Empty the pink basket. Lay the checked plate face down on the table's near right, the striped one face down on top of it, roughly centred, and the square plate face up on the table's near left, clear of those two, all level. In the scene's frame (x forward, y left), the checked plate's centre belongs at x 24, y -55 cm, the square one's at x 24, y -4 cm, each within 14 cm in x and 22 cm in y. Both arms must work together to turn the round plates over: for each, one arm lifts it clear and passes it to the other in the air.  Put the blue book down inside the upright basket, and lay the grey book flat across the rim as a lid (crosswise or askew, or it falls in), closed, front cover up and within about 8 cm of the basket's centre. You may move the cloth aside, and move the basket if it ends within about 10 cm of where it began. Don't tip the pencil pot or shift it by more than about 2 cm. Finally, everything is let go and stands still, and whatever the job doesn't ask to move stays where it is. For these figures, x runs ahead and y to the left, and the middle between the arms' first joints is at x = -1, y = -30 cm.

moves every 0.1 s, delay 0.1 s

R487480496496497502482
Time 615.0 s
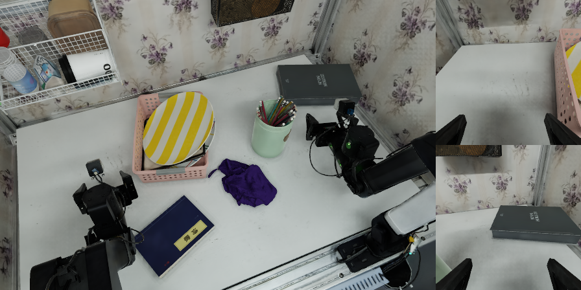C556 R581667393486516598599504514088 L427676340458536583590506543088

R474460492492495503482
R462441489490492506473
R460445489485493505482
R459479486474493502481
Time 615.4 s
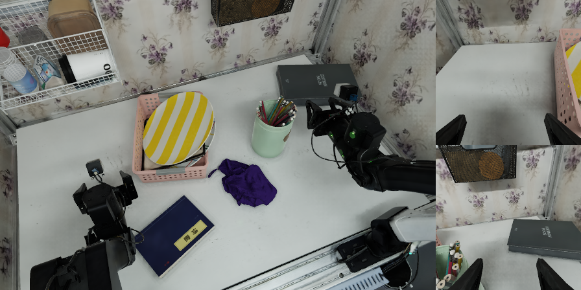C556 R571647390476511596597511523058 L427676340458536583590506543088

R456500483469492500490
R450509479468491501495
R446510477470490503500
R440513475470490505500
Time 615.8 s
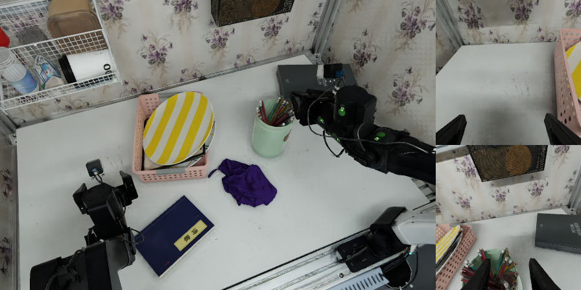C556 R553639385463530588592521532044 L427676340458536583590506543088

R437513474471489507500
R435513474472488509500
R434512474473488510500
R436519475474488510500
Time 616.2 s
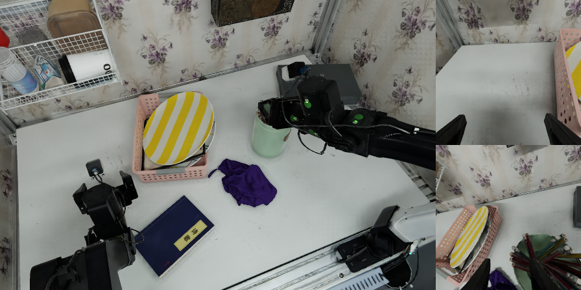C556 R532643378449550570586535537044 L427676340458536583590506543088

R437525475476488510500
R446530478479490510500
R452530481482491510500
R461516488488494510500
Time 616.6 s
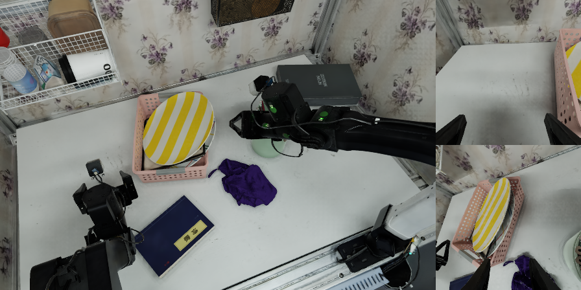C556 R514655371440562549580548537044 L427676340458536583590506543088

R467504493492495510500
R476492497497497509500
R483485501500499508500
R487484502501499507500
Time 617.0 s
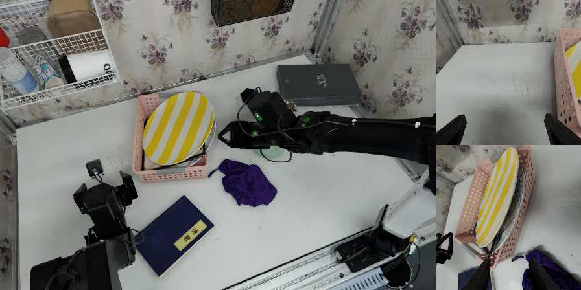C556 R508662367435565540576555535044 L427676340458536583590506543088

R489485503502500506500
R490486503502500505500
R491486504502500505500
R492489503502500504500
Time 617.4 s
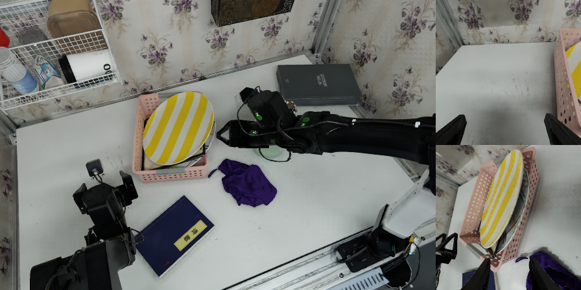C556 R507660367433563540575557535044 L427676340458536583590506543088

R494493502
R497499500
hold
hold
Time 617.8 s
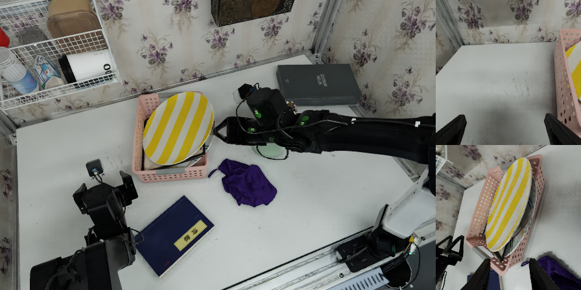C556 R505658368431560540573559536044 L427676340458536583590506543088

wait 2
R496504505490508505495
R490506510480516512495
R485509514474520516493
R484509515472522518495
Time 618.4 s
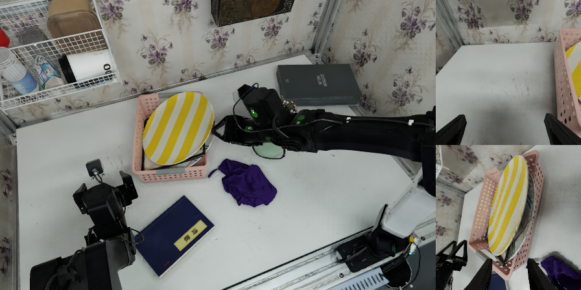C556 R503659369431561540572565524039 L427676340458536583590506543088

R483510514479516514500
R482510514486511510500
R482511515493506506500
R482513515496504504500
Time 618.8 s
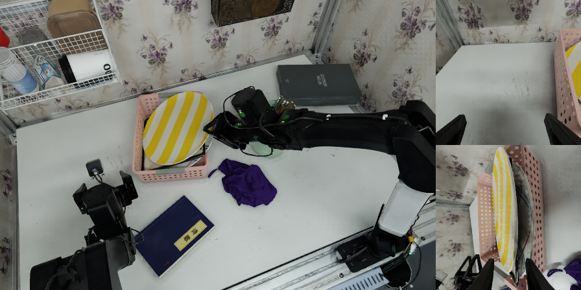C556 R496664373430561538565576499036 L427676340458536583590506543088

R488508511498502502500
R495502507
R500498504
R501498503
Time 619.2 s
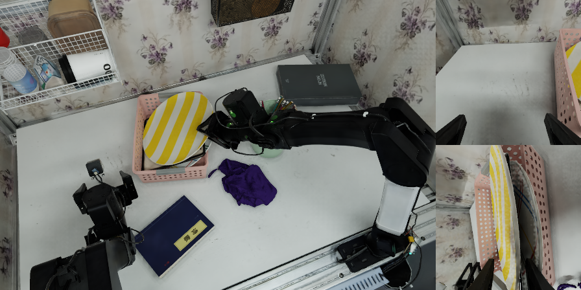C556 R492667375430560538564577496035 L427676340458536583590506543088

R502498503
R502498502
R502499502
R502499502
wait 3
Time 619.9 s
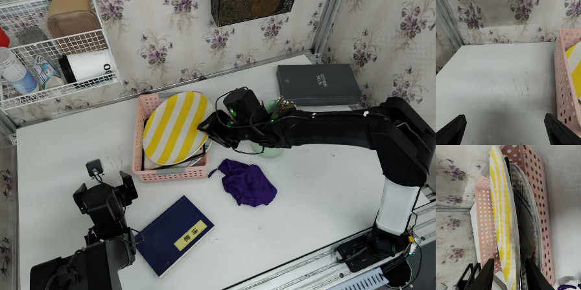C556 R493667376430560538564577496035 L427676340458536583590506543088

hold
R500499500500500500464
R500499500500500500464
R500499500500500500486
R499498500
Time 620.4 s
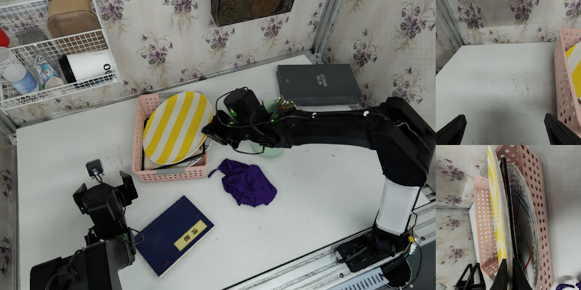C556 R493668376430561538564576495004 L427676340458536583590506543088

R499497500
R499497500
R498486500500500505496
R498474500500500509496
R499458500498500515496
R500442501498500520496
R501427501498500525496
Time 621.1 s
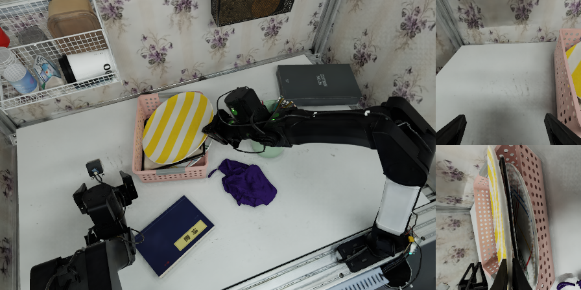C556 R493666376429560537562578492004 L427676340458536583590506543088

R500419500500500528496
R499428499501500526496
R497440499502499522496
R497457498502499516496
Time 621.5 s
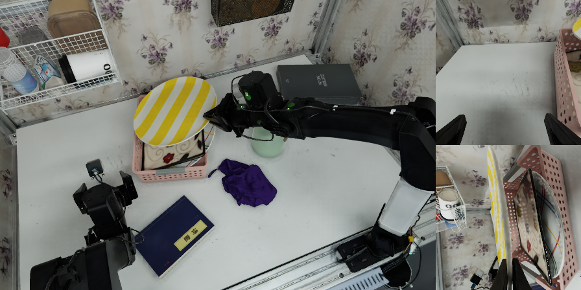C556 R495651377420549536547587487004 L427676340458536583590506543088

R497469498503499512496
R498472499504499510496
R498472500505499510496
R498472500506499510496
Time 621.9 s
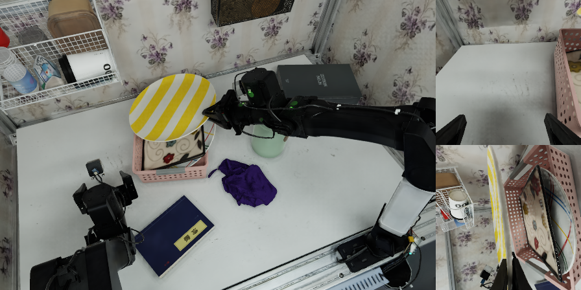C556 R494649376418546534544589485004 L427676340458536583590506543088

R499472500506500509496
R499473501506500509496
R498476502505500508496
R497483502504500506496
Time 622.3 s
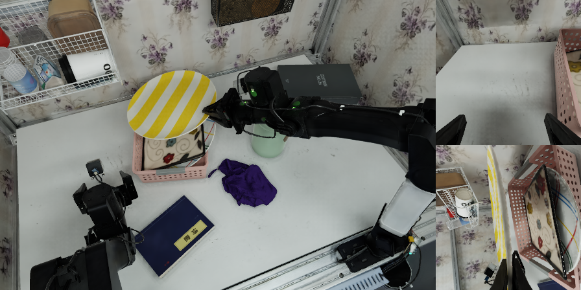C556 R494645376416542535540591487004 L427676340458536583590506543088

R498493502502500503496
hold
R500504500
R500504500
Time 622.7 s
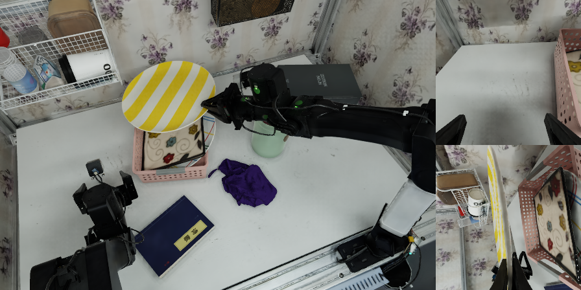C556 R494641377414536536535593490004 L427676340458536583590506543088

R500504500
R500504500
R500504500
R500504500
R500503500
R500503500
R500503500
R524495509500507500496
R547487519500514500496
R568480527500521501496
R576470533502525503496
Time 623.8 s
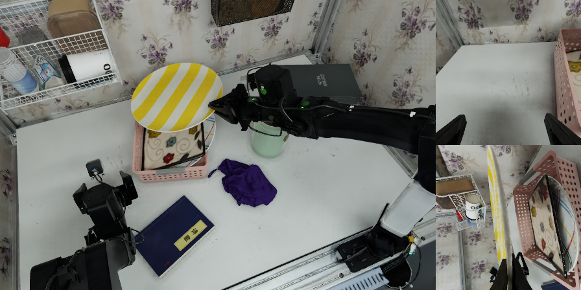C556 R501642379417538540536592486004 L427676340458536583590506543088

R577473533503526504496
R575485531502525502496
R575498530500525501496
R575504530499525500496
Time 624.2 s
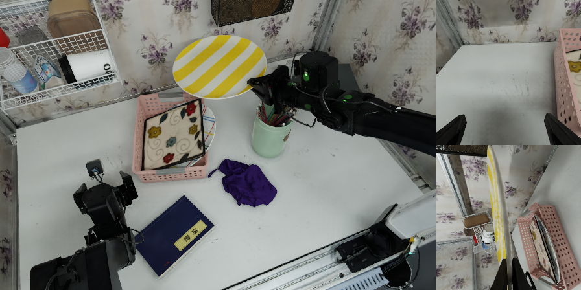C556 R526633390429532562526595481004 L427676340458536583590506543088

R576504529499525501496
R576500529500524501496
R573501528501524502496
R571504527502523502496
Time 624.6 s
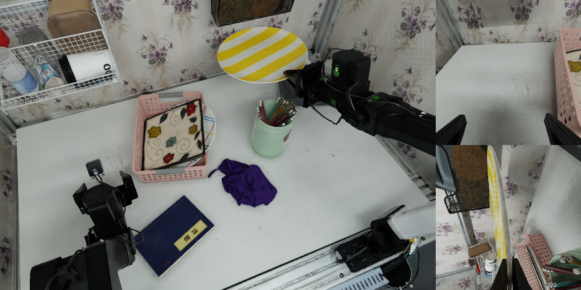C556 R552635400447533578519594473004 L427676340458536583590506543088

R565515524502521502496
R561521524502520502496
R554529522504518502496
R549534523505516502496
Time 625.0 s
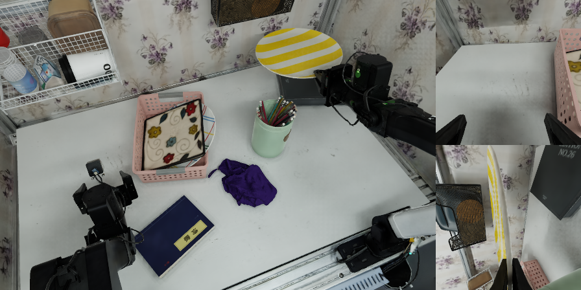C556 R574642408467534588512594468004 L427676340458536583590506543088

R543546523505515502496
R539552522505514502496
R533548519506512501496
R529539518508510501496
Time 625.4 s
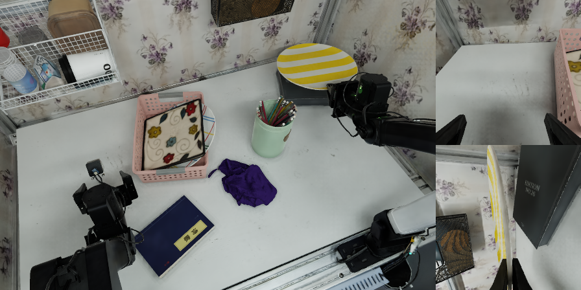C556 R589662412480537591506593464004 L427676340458536583590506543088

R523527516510508501496
R518520515511507501496
R511515511510505501496
R506514509509503501496
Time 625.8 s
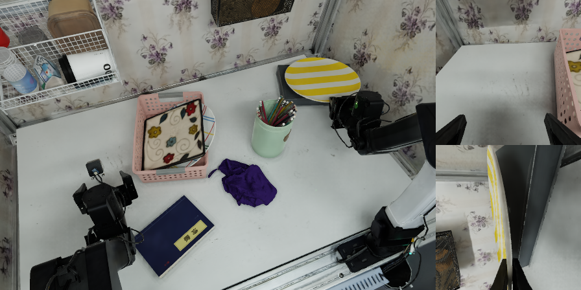C556 R596677416487536592503593464004 L427676340458536583590506543088

R503514506507502500496
R502517504506502500496
R502513502504501500496
R502509500
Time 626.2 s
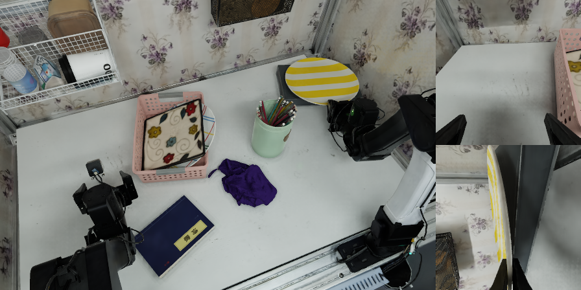C556 R597682417488530595501595470004 L427676340458536583590506543088

R502507499
R502506499
R501506499
R501506499
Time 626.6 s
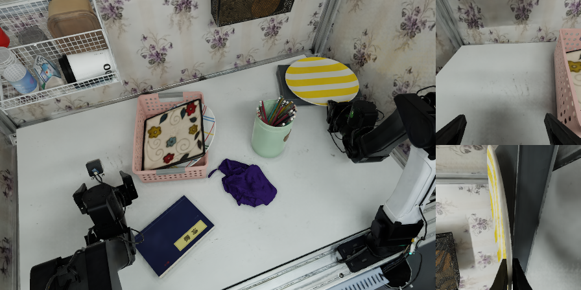C556 R597683418488529595501596471004 L427676340458536583590506543088

R501506499
R501505499
R501505499
R501504499
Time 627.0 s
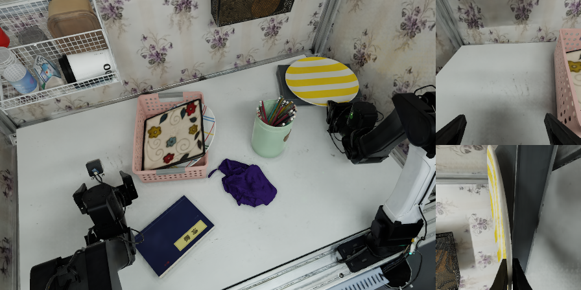C556 R597683418488528595501596472004 L427676340458536583590506543088

R501504499
R501504499
R502504499
R501504499
R501504499
R501504499
R501503499
R501503499
R500503499
R500503499499501499522 L498480487499501499500
R500503499499501499522 L496460474498501498500
R502500486499500499516 L494441464497502497500
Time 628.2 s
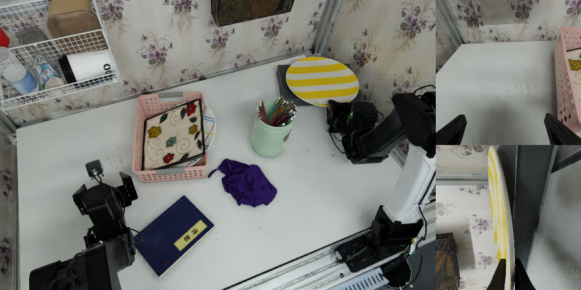C556 R598683418490528596501596472016 L427674338458537583590505543088

R502498473 L496439462495503496500
R501486466 L500451462490505494500
R499467469 L504465459486507491500
R487449478501493499500 L506469457485507490500
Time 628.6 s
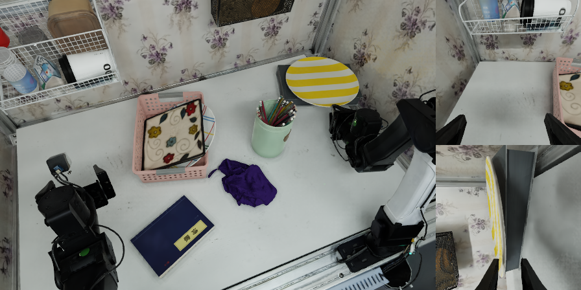C556 R599681410491529595502596471025 L422647327456532584589504546088

R476446481497488496500 L507465457486508490500
R462452482492481492507 L509460459488509491500
R449459484489475489507 L510457459489509491500
R441471483486471486508 L513462463490509491500
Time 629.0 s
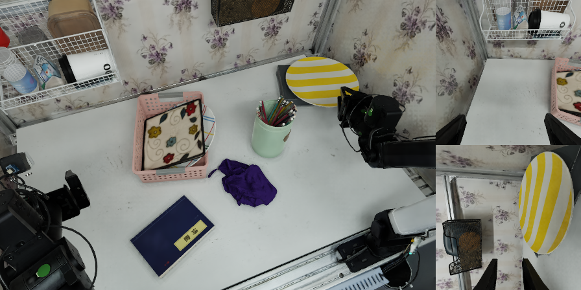C556 R594656406484519597507598482029 L418629314458541581589503545088

R438481480485468484505 L515467468492510491500
R434491477485466482500 L516482477493510492500
R432495475487464482500 L516490483494509493500
R427502472489461481500 L516498492496508494500
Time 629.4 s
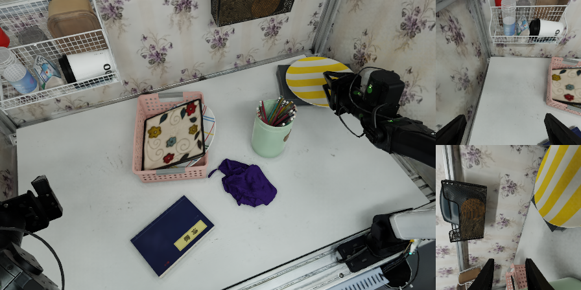C556 R576643403462527588526595482035 L417616304462547580590501543088

R425507471490460480500 L514499496498506496500
R424514470491459480500 L511500499499505498500
R424515469492458480500 L508498499500504500500
R426512468493458481500 L505496500501503501500
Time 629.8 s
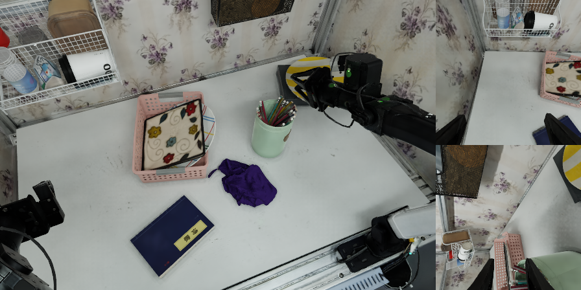C556 R553641398439541568549587492035 L420617302467552579592498539088

R427509468494457481500 L504495500
R429512466494458481500 L503495500
R432517464494458481500 L503495500
R435529462493459481500 L502496500
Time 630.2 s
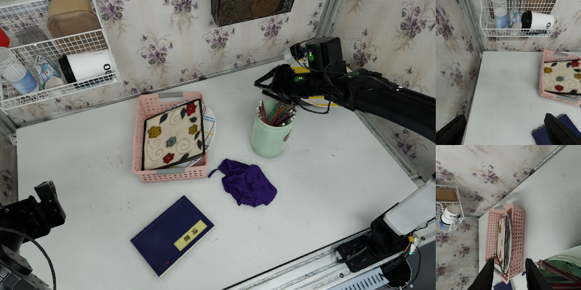C556 R528642394426554540563576513035 L421616302469551580593498537088

R438538461492459481500 L501497500
R447542462492463482500
R454541464492466483500
R470531467492473487500
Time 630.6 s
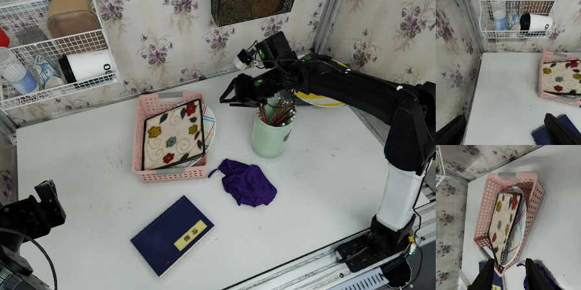C556 R506653388428568512567565537035 L421615302469550581593498537088

R481521471493479491500
R494512475493487494500
R499504479493491496500
R501501482493494498500
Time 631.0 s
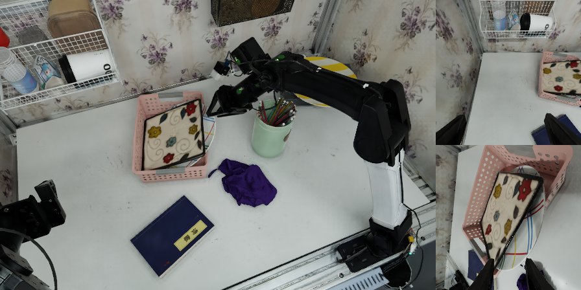C556 R499660384433574500565559548035 L421615302469550581593498537088

R500500483493495499500
R500501484493496499500
R499501484493496499500
R499500486494497499500
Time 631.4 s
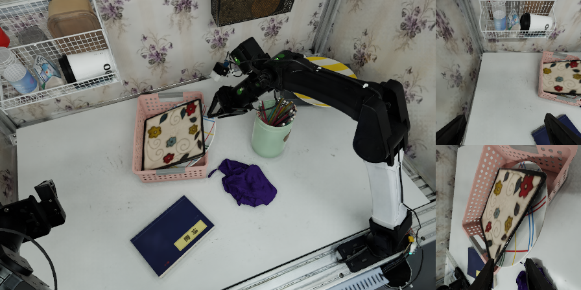C556 R499660383434575497565559548035 L421615302469550581593498537088

R499500490495498500500
R500501494497499500500
R501501498
hold
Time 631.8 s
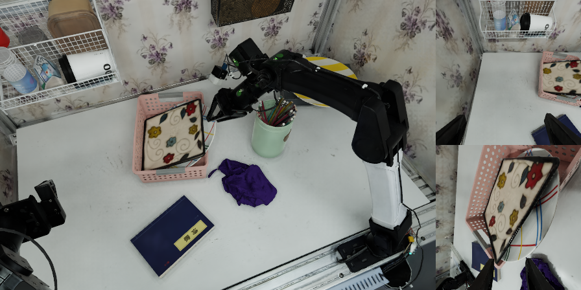C556 R498660380434575492563561547035 L421615302469550581593498537088

hold
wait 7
R494507502490510499500
R488514503480519498500
R482519503475525498493
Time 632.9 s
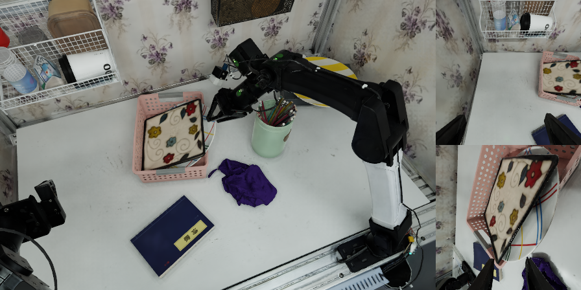C556 R498661380434575491566563542035 L421615302469550581593498537088

R477520502473526499493
R475514501482519501500
R474514500489512501500
R474516499495506501500
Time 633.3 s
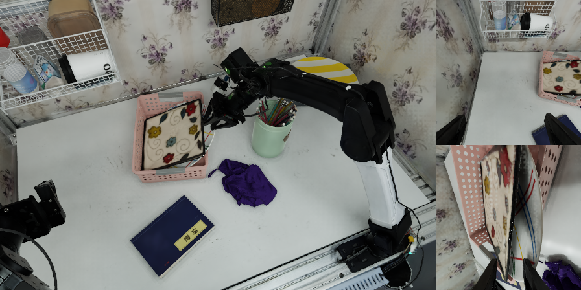C556 R493668380434574489574567511029 L421615302469550581593498537088

R475517500498504501500
R483512502
R491508504
R497505505
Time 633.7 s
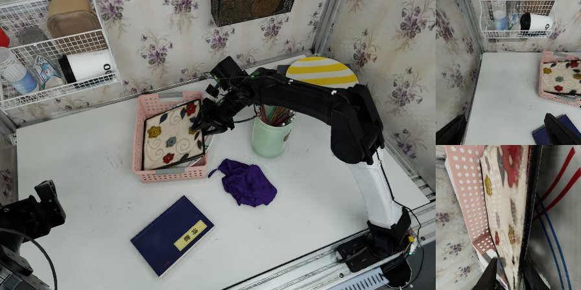C556 R487672379432573488572569507029 L421615302469550581593498537088

R499504505
R500504505
R500504505
R500504504
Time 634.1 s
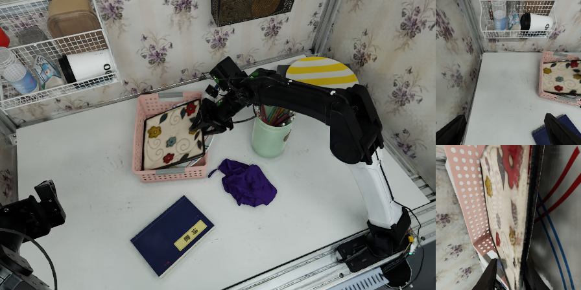C556 R486672379432572488572569506029 L421615302469550581593498537088

R500503503
R501503502
R502503501
R502502500
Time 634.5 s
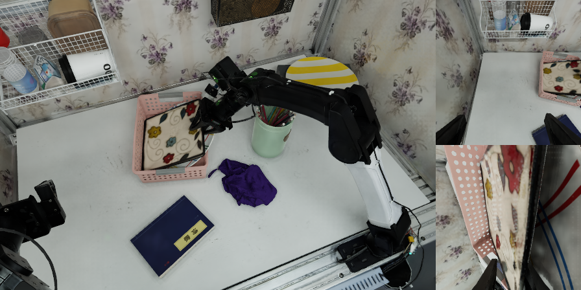C556 R486673380432573489572569506029 L421615302469550581593499537088

R502502499
R501502499
R501502499
R502502499
R502502500
R502502499
R501502499
R501502499499499499471
R501502499499500499471
R498497499500499502489
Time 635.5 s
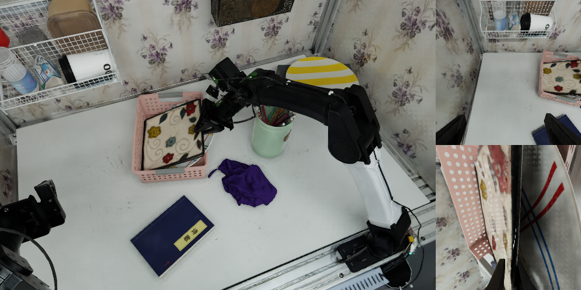C556 R487674380434574489574567506008 L421615302469550581593499537088

R498497499500500501494
R499497499500500501494
R499498499500500501494
R497486498499500506494
R496474498499500512494
R496458499498500518494
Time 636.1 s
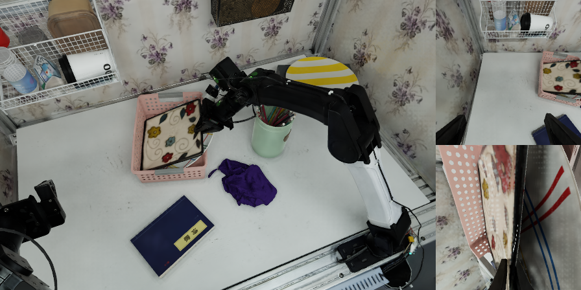C556 R487674380433573489573568506006 L421615302469550581593499537088

R495440499498500523494
R495425498499500525494
R493410497499498528494
R491405498502497529494
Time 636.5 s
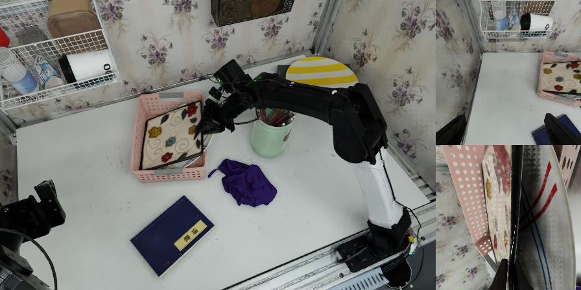C556 R487673379428569488569572499006 L421615302469550581593499537088

R489402500505495529494
R488407501509494528494
R487411501511493527494
R486413501513492527494
